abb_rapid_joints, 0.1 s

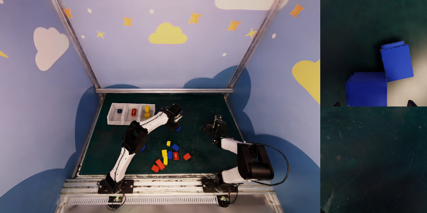R joints -2 86 29 20 10 8, 369 -350 63, 76 -20 -62, -27 -96 -1, 97. L joints -42 132 110 -49 1 4, 379 -50 53, 22 -22 -95, -73 -69 0, 65. Camera -113 48 908, 63 -1 -78, -1 -100 0
T_ROB_R: MoveAbsJ [-2.4,86.2,29.2,19.8,9.6,8.4], vmax, fine, tool0;
T_ROB_R: g_MoveTo 96.7;
T_ROB_L: MoveAbsJ [-42.0,131.9,109.5,-48.7,1.2,3.9], vmax, fine, tool0;
T_ROB_L: g_MoveTo 64.6;

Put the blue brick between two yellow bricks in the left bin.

T_ROB_L: MoveAbsJ [-41.8,133.2,108.5,-46.1,1.1,3.9], vmax, fine, tool0;
T_ROB_L: g_MoveTo 65.3;
